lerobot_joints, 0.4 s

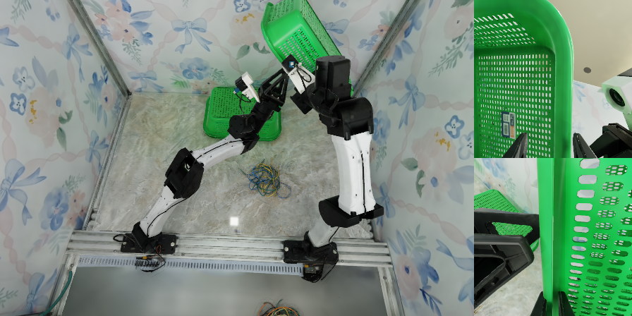R joints 20 99 142 -74 8 -35, 393 -191 477, 84 15 -52, 47 -69 55, 11. L joints -47 137 119 73 -1 -45, 417 -137 485, 41 -41 82, -90 -5 43, 42. Camera -125 -18 998, 46 1 -89, 4 -100 2
{"right_j1.pos": 19.8, "right_j2.pos": 99.1, "right_j3.pos": 142.3, "right_j4.pos": -74.4, "right_j5.pos": 8.1, "right_j6.pos": -35.3, "right_grip.pos": 12, "left_j1.pos": -47.5, "left_j2.pos": 137.3, "left_j3.pos": 118.9, "left_j4.pos": 73.4, "left_j5.pos": -1.0, "left_j6.pos": -44.9, "left_grip.pos": 45}

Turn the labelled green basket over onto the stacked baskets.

{"right_j1.pos": 11.6, "right_j2.pos": 84.9, "right_j3.pos": 106.7, "right_j4.pos": -50.1, "right_j5.pos": -1.6, "right_j6.pos": -47.0, "right_grip.pos": 0, "left_j1.pos": -39.7, "left_j2.pos": 118.0, "left_j3.pos": 93.2, "left_j4.pos": 77.3, "left_j5.pos": 4.7, "left_j6.pos": -43.8, "left_grip.pos": 45}
